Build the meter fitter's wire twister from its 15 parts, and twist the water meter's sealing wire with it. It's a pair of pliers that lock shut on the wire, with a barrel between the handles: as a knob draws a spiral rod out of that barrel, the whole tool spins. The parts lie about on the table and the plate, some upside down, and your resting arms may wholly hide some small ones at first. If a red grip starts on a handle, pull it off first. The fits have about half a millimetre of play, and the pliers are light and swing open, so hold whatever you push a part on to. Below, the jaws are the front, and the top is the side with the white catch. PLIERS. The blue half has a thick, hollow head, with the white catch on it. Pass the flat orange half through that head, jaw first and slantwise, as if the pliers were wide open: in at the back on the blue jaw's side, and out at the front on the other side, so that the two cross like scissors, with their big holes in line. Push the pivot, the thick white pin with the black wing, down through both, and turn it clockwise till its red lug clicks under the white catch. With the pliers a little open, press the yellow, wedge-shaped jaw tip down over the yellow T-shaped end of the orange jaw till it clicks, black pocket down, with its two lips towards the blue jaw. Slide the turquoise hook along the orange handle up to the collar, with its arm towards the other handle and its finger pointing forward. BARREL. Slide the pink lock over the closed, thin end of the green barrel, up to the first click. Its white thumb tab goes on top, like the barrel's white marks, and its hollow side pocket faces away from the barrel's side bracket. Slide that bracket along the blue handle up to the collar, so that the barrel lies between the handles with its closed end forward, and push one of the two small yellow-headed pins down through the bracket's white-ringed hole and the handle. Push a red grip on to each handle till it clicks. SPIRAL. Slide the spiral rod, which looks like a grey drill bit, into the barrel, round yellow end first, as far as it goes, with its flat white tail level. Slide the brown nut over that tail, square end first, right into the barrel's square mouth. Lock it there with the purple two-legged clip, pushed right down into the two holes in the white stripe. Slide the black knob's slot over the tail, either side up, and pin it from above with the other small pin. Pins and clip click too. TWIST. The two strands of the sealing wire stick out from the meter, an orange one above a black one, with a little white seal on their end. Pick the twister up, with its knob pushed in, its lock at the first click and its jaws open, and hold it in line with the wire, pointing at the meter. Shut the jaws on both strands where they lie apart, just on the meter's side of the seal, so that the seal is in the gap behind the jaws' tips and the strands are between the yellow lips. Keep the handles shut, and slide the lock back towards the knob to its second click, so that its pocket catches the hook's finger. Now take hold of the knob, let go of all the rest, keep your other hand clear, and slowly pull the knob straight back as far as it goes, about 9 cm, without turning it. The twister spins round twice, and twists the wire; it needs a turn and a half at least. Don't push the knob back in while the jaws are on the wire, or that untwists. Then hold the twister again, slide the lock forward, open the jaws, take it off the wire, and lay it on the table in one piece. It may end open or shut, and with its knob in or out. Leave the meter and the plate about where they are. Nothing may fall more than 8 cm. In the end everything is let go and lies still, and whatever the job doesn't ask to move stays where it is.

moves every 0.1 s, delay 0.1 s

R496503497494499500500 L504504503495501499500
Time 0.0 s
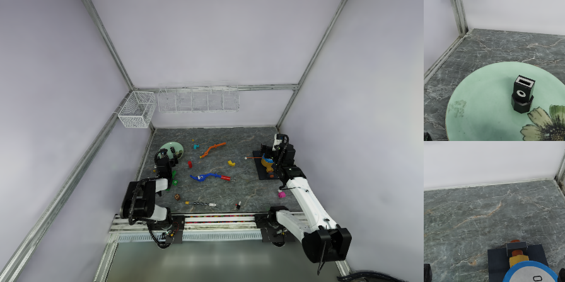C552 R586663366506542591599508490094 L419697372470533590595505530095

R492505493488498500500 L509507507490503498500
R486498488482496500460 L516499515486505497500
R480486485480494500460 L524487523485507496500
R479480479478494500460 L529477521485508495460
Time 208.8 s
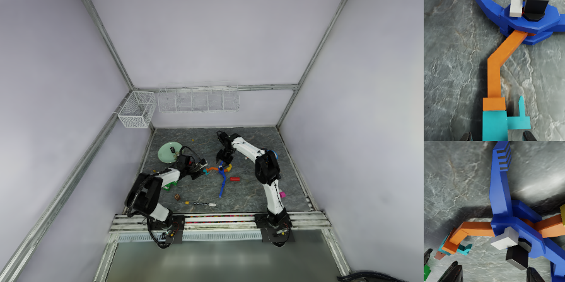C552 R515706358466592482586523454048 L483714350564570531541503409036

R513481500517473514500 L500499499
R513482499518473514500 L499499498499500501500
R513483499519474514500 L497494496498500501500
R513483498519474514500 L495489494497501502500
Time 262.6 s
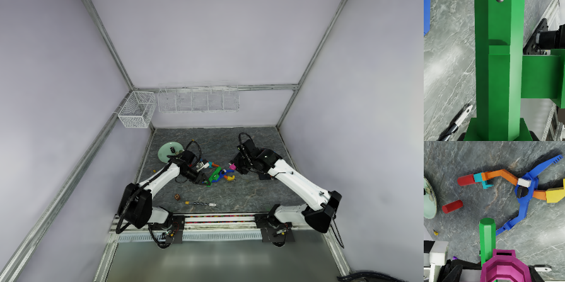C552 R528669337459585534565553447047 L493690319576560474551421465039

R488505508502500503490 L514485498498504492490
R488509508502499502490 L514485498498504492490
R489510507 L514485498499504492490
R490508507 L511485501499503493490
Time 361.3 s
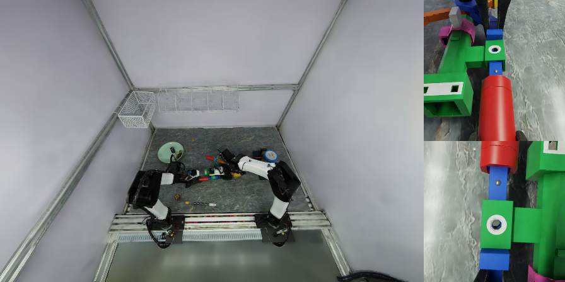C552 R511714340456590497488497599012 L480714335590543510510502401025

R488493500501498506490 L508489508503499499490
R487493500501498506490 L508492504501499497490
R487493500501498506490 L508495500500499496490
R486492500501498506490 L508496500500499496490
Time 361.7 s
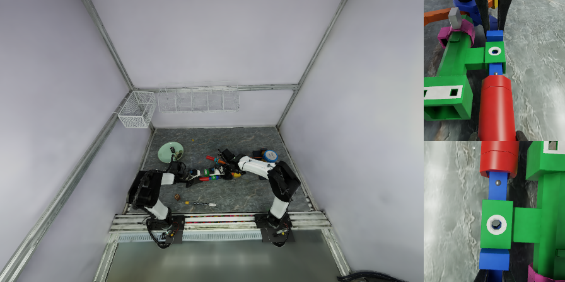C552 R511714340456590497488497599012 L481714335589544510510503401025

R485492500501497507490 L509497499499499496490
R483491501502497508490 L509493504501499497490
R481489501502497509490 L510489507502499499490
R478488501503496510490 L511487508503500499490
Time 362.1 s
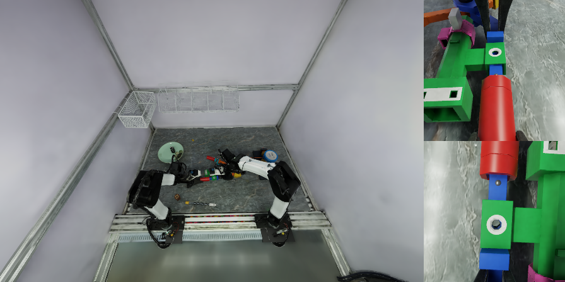C552 R512714339456590497488498599012 L482715335590543510510502401025

R477487501503496511490 L511485509504500498490
R475486501503496512490 L511488505503501496490
R474485501503496512490 L511491501502501495490
R474485501503495512490 L511492501502501495490
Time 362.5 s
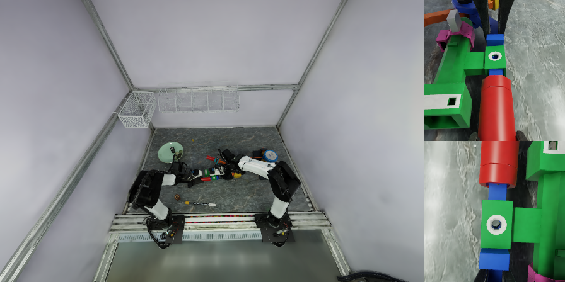C552 R512714340456590497488497599012 L483714335589544510510502401025

R473484500503495513490 L511494500501501495490
R473484501503495513490 L510490503503501497490
R473484501503495513490 L509487506504501498490
R477487501503496511490 L507489504503501498490
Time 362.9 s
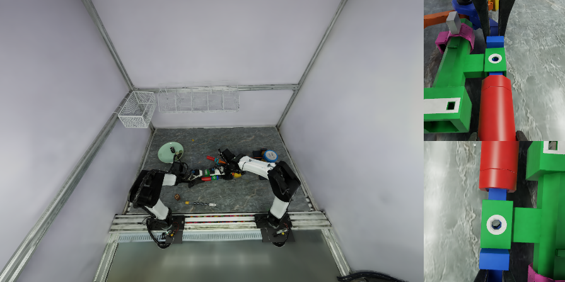C552 R512714340456590497488498599012 L484715335590543510510502401025

R481489500502497509490 L506491503502500498490
R483491500502497508490 L505492503
R486493500502498506490 L504494502501499499490
R488494500501498505490 L504495502
R491496500501499504490 L503496501499499499490
R493497500501499503490 L502497500
R494498500 L502498500
R494498500 L502498500
R494498500 L502498500
R494498500 L502498500
R494498500 L502498500
R494498500 L502498500
R494498500 L502498500
R494498500 L502498500
R494498500 L502498500
R494498500 L502498500
R495498500 L502498500
R494498500 L502498500
R494498500 L502498500
R495498500 L502498500
R492496500501499504490 L503496500501500496490
R490494501501499505490 L505494499502501492490
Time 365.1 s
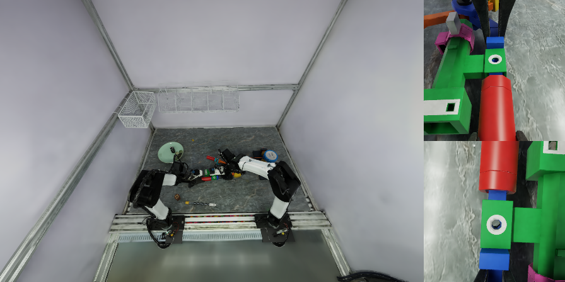C552 R512714340456590497488497599012 L484715335590543510510502401025

R486492501501498507490 L506495499502502491490
R482489501502497509490 L507495499502502491490
R478487502502496511490 L509490500503503493490
R475485502503496513490 L512486500504503495490
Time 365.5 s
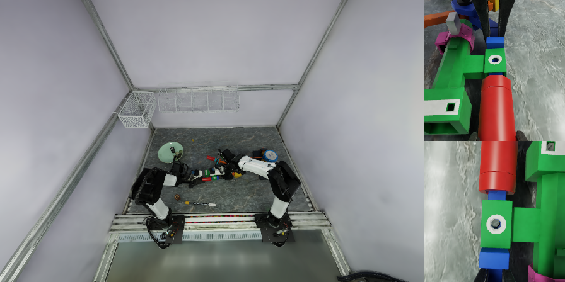C552 R512714340456590497488498599012 L485716335591540511511502401025

R472482502503495514490 L513487498503504495490
R469480501503495516490 L514489497503505494490
R468480501503494516490 L513486499504505495490
R467480501504494516490 L513483501505505496490
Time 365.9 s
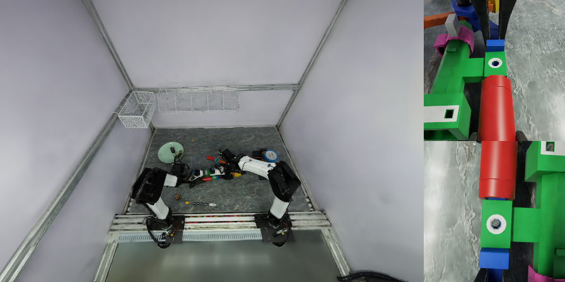C552 R512714340456590497488497599012 L486715335591540511511502401025

R474484501503495512490 L510485501505504497490
R480488501502497509490 L508486501504503498490
R484491501502497507490 L507487502504503498490
R488493501502498506490 L506488502503502499490
R490496501501499504490 L505489502503502499490
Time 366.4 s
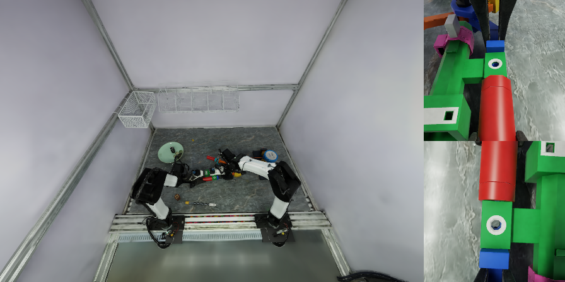C552 R512714340456590497488497599012 L486715335591540511511503401025

R492497501501499504490 L505490502503502499490
R493498501501499503490 L503493501502501499490
R495499501501499502490 L502495500500500500490
R496500501500500501490 L500497499
R498501501 L499499499498499500490
R498501501
R498501501
R498501501
R498501501
R498501501
R498501501
R498501501
R498501501
R498501501
R498501501
R498501501
R498500501
R498501501
R498501501 L499499498498499500514
R498501501 L499499499498499500508
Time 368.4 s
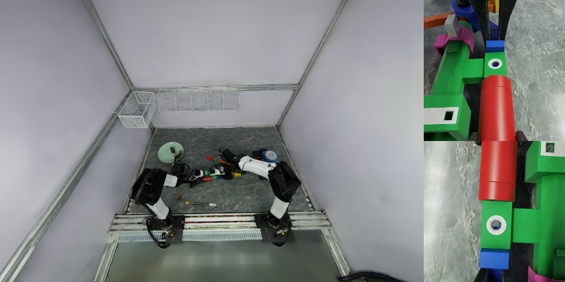C552 R512714340456590497488497599012 L486715335591540511511503401025

R498501501 L499499498498499500507
R504504502500502497490
R508506501500503495490 L499501499
R508506501500502495490 L499501498
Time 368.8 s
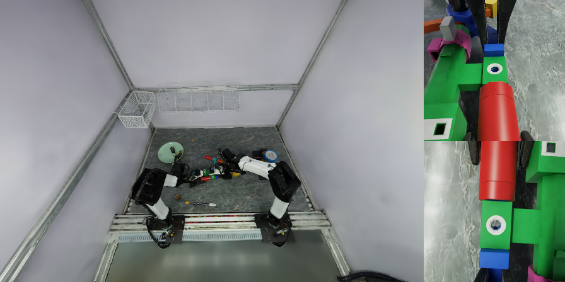C552 R509712340451587496486496599012 L486715335591540511511503401032

R508506501500502495490 L499501498
R508506501500502495490 L497502496497500501500
R508506500500502495490 L496502494497501501500
R508506501500502495490 L489499491497502501500
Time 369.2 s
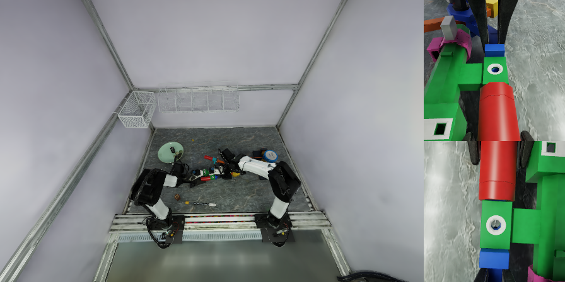C552 R509712339451587496485496599012 L486715335591541511511501401032

R508505502500503495490 L483495489497502500500
R507507505501503497490 L476487492497501500500
R505509508501503498490 L475480494497501500500
R505515507501502499490 L477482501497497503500
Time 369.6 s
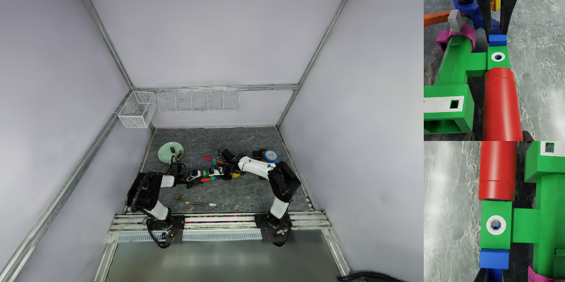C552 R509712339451587496486497599012 L480712334589544512513501401032

R506521505500502499490 L478488505496493506500
R509525502498502498490 L478496509494487509500
R507523506499503499490 L478504509491483511500
R502515513501503500490 L478509508489480511500
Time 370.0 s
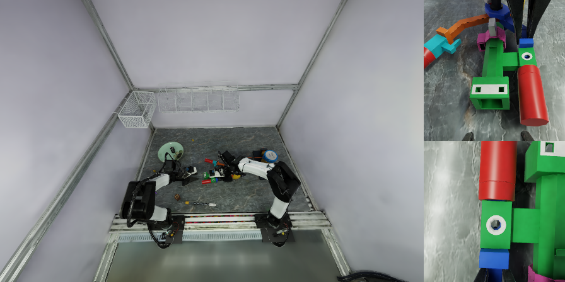C552 R511717336453588492484501599012 L473708339583551524525505403032

R500510516503503501490 L476511508488478510500
R499507517504503501518 L474512506488477509505
R499507516503504501518 L473513505489476508505
R501506515503504501515 L472513505490475507500
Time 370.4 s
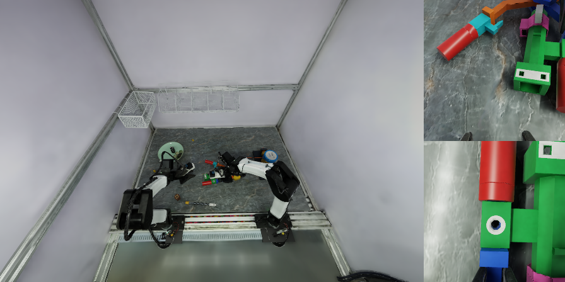C552 R510717336452587492483500599028 L466708344569561539546505411037

R505507512501504499500 L471512506491475507500
R511499509500504498500 L470511506492474506500
R515491508499504498500 L469510507493474505500
R520480509500507501500 L468510506494474503500
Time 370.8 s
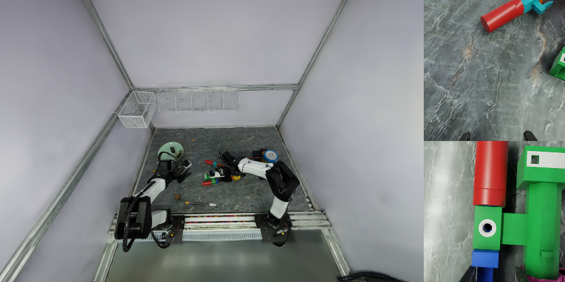C552 R511717337451587492483499599028 L457708347553567552566506425037

R523469510501510504500 L468510506495473503500
R523469507502515509500 L468509505496473502500
R526479501500518512500 L468508505497474502500
R527493494498520514500 L466506506499473501500
